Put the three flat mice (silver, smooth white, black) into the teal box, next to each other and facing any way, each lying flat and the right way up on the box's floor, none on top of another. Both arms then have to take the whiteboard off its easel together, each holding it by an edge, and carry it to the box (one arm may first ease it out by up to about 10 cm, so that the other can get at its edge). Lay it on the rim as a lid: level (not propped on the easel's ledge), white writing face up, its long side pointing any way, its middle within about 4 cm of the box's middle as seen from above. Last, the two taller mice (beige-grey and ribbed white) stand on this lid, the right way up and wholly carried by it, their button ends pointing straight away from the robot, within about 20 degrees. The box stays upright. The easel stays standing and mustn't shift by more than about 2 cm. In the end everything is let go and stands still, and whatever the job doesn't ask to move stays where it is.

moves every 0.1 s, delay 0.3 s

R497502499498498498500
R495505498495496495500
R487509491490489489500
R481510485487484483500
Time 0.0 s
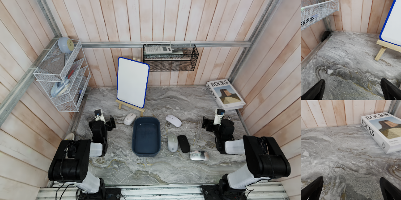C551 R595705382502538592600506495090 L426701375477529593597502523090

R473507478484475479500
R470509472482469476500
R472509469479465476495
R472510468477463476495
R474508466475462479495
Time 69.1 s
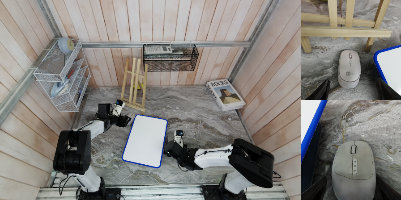C551 R533722343484571569598522500078 L459707380548564560586482452074

R500500500500500500485
R501500500500500500485
R500500500500500500485
R501493499
R501486497
R503472495
R502458494
R500446498503502499490
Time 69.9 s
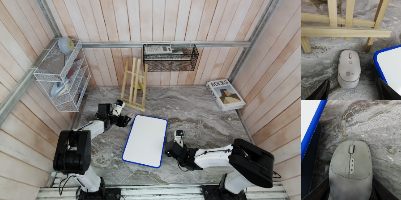C551 R533722343484571568598521501064 L459707380548564560586482452074

R501441503505504497490
R491445507505504495490
R482450509504504493490
R460461512502501494490
R443472514500498495490
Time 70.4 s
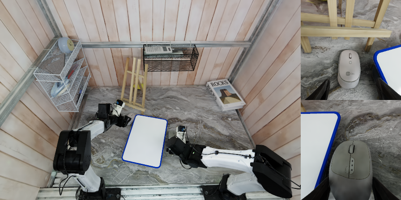C551 R533705343486570570598520500064 L459707380548564560586482452074

R443485512499498495490
R448490510499498495490
R465489505500499496490
R477487503
R490487500
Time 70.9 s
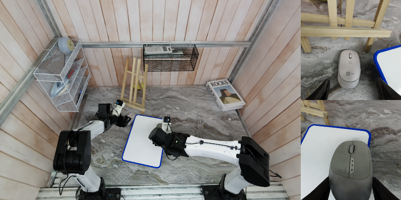C551 R514697348488572569599514503064 L459707380548564560586482452074

R494488500
R496490499
R496490500
R495490500
R494490500502501501490
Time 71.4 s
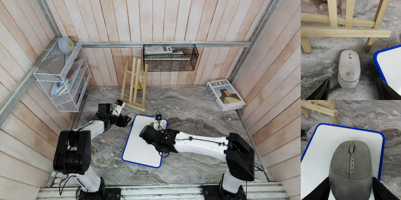C551 R507696349489573567599511505064 L459707380548564560586482452074

R495490501502501501490
R498493501
R501497501
R502500500
hold
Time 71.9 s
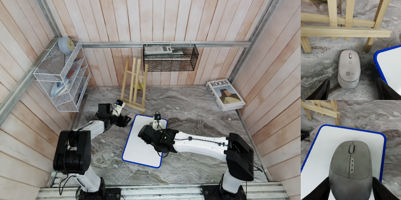C551 R506694349489573568599512504064 L459707380548564560586482452074

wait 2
R500506501
R500511501
R499521501
R500531501
R501532501
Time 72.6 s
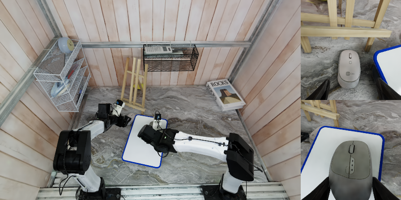C551 R506694349489572569599511504064 L459707380548564560586482452074

R501526501
R499513502
R498506502
R499504502
R501505501
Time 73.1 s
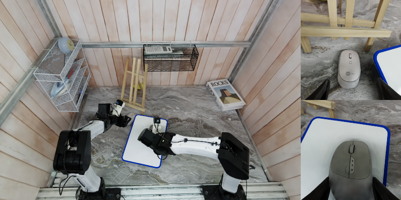C551 R506703349491573568599510504064 L459707380548564560586482452074

R502505500
R502506500
R503505500
R502504500
R501502500
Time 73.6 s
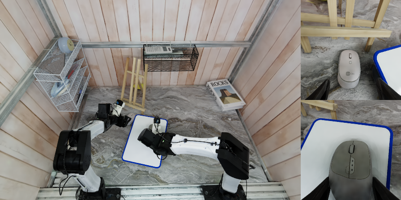C551 R505702349489572569599511504064 L459707380548564560586482452074

hold
hold
R501502499
R501502499
R501502499
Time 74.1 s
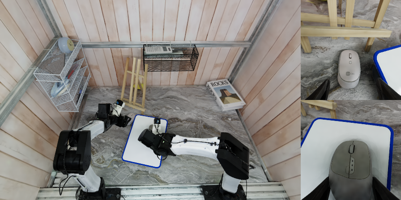C551 R505703349489572569599512504064 L459707380548564560586482452074

R500501498
R500501498
R501502499
hold
hold
R500501498
R500501498
R501502499
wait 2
R500501498
R500501499500500499514
R501501499500500499514
R501501500500500500511
hold
R498498502
R497497502
R497497502 L502509502
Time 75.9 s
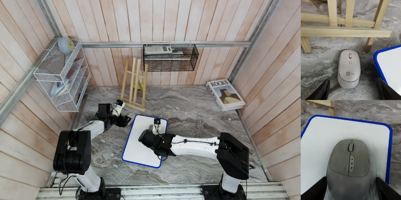C551 R506704349490573568599510504076 L459707380548564560586482452074

R497497502 L504518502500501499500
R498497501 L507532505500502499500
R499498501 L510545508500503499500
R499498501 L510541508
L509530509502502499500
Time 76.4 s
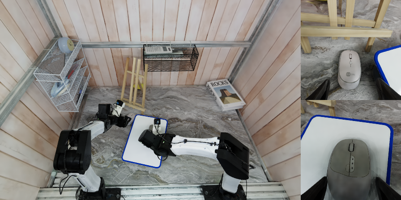C551 R506704349489572568599511504076 L460709381548563561585482451074

L506511509504501499500
L505502509504501499500
L504501506
L504503503
L503504502
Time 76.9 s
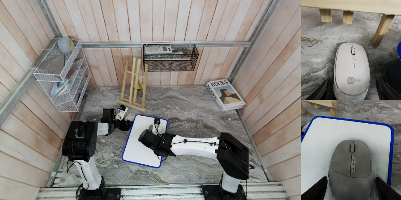C551 R506704349489572569599511504076 L462722382550564559584480450074

L503504501
L503504501
L502502501
L501500502
hold
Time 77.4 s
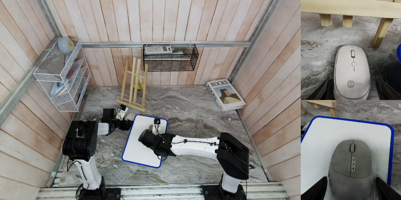C551 R506704349489572569599511504076 L462722383550563559584481449074

hold
L500500501500499500468
L500500501500499500468
L499499501500500500482
L499499501501500500487
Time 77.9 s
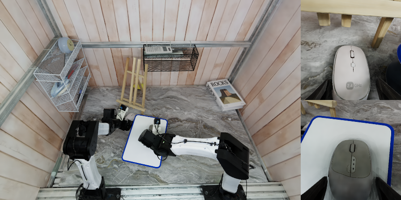C551 R506704349489572569599511504076 L463722383551563559584480449060

L499499501501500500487
L499499501501500500487
R500491500 L497492499
R500483500 L495484496
R500469500 L492470492
R501457500 L490457488
R513459502499499500500 L487452487498493503490
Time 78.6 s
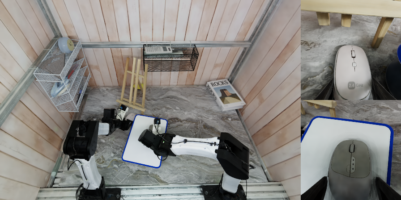C551 R506703349489572569599511504076 L463722383551563559584480449056

R526466505498498500500 L485457487494486506490
R551480507496495498500 L491458481492475507490
R569492511494492497500 L496457474491465507490
R581502508493488497500 L516458464495464503490
R577502505494484499500 L527462459500464499490
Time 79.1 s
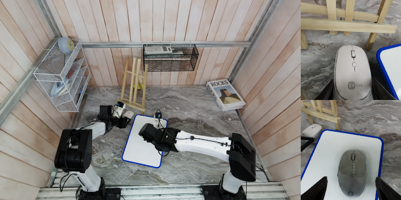C551 R508690351488571569599512504076 L460709379545565561588481456056

R572502504496481499500 L533481449501469499490
R568502504497479499500 L531499442500473502490
R566503507498480499500 L516507444501476506490
R565504508499480498500 L502505451505478509490
R563505505501480498500 L485497467507479508490
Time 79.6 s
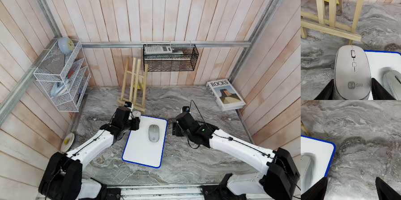C551 R546690357490576564599508506076 L478694364527567569596481480056

R561506502504480499500 L477491480509480506490
R549505496507480499500 L475490493508484504490
R538502493510479499500 L477493498506487504490
R519498492511480499500 L480496500504491504490
R507496494512482500500 L484497499503494504490
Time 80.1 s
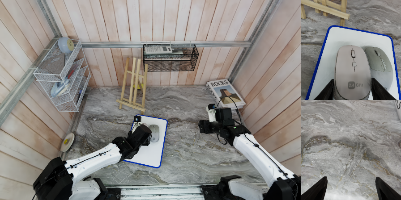C551 R585693361491578562599503511076 L487694347512566574599487495056

R495495497510485501500 L486497499503495503490
R490495500507487502500 L487497499503496503490
R489495502505490502500 L489497499503496503490
R490496502505493503500 L492498499502498502490
R492496502504494503500 L496500500
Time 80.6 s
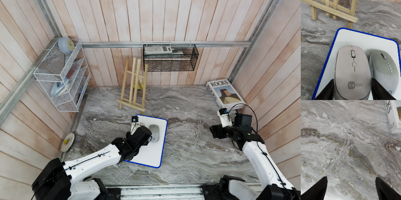C551 R594693358486574566598499522076 L484694347507565576599489500056

R492496502504495503500
R493497501503496503500
R495498500502497502500
R497499499
hold
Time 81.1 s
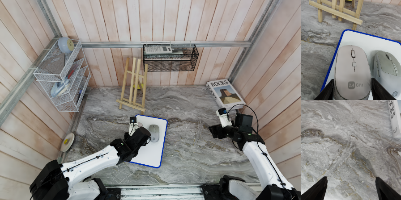C551 R592692359482572567596499527076 L482694346504563577600491502056

hold
hold
hold
L502505501
L502510501
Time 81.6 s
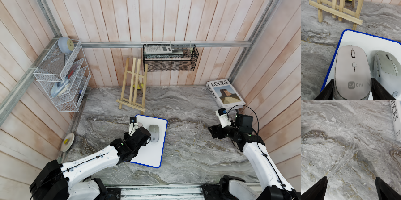C551 R591692359479571568595500530076 L482694346504563577600491502056

L502520501
L503528502
L504526502
L504520503
L506507505
L506501505
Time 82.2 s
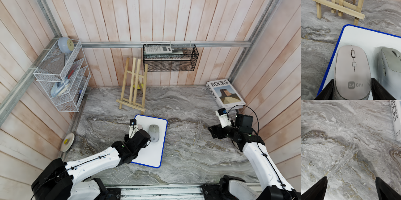C551 R591692359479571568595500530076 L481700345503564577600492502056

L505500504
L503501502
L502502502
L502503501
L501503501
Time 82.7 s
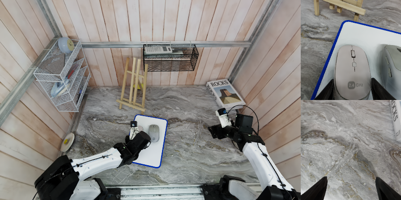C551 R591692359479571568595500530076 L482703346504563578600491502056

L501502501
hold
hold
hold
hold
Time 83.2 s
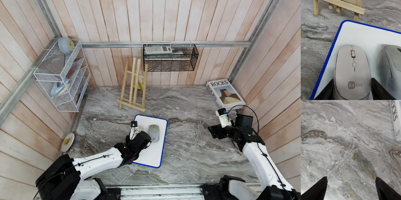C551 R591692359479571568596500530076 L482703346504563577600491502056

L500500500500500500514
L500500500500500500514
L500500500500500500511
hold
hold
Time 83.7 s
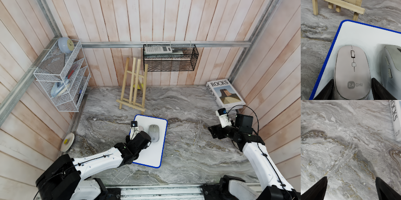C551 R591692359479571568596500530076 L482703346505563577600491501063

hold
L499494499
L499487499
L499473499
L500458500
L494456499
L486466495
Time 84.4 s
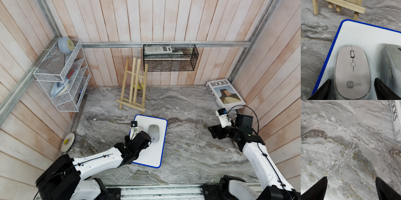C551 R591692359479571567596500530076 L482702346504564577600492502069

L466484484496501502512
L452494476495502503512
L440496469496502502516
L436501464495503503510
L445505466495503504505
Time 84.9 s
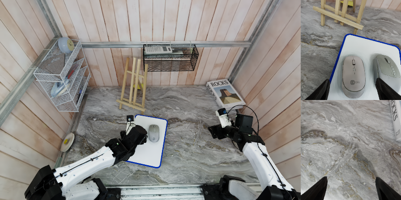C551 R591692359479571567596500530076 L475688346505561579599488503080

L456509468495504505500
L473515473494506505500
L483516478494506505500
L494515485495506504500
L500511490496505502500
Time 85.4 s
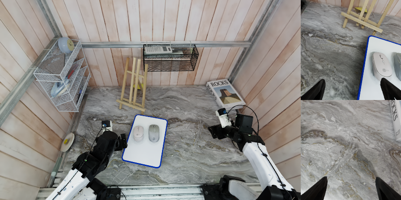C551 R591692359479571567596500530076 L452684335503559581599487506089

L502507494497503501500
L501505495
L501504496
L501504496
L501503497
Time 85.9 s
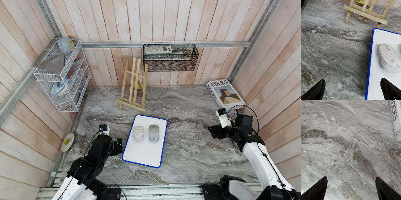C551 R591692359479571567596500530076 L451687332504562579599490503089

L501502498
L501502499
hold
hold
hold
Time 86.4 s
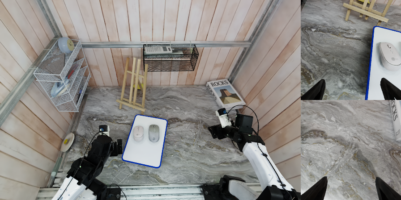C551 R591692359479571567596500530076 L451687331504563578600490503089

hold
hold
hold
hold
hold
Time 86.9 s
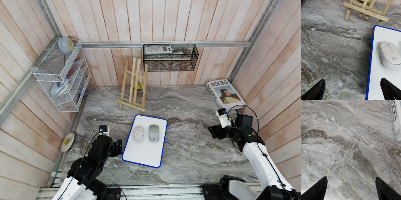C551 R591692359479571567596500530076 L450688331504563577600490503089

hold
hold
hold
hold
hold
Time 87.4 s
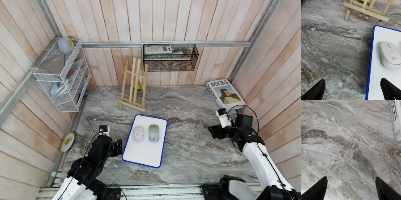C551 R591692359479571567596500530076 L451688331504563577600490502089

hold
hold
hold
hold
hold
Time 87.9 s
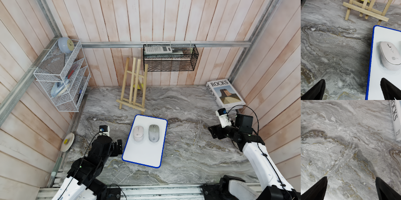C551 R591692359479571567596500530076 L451688331504563577600490502089

done
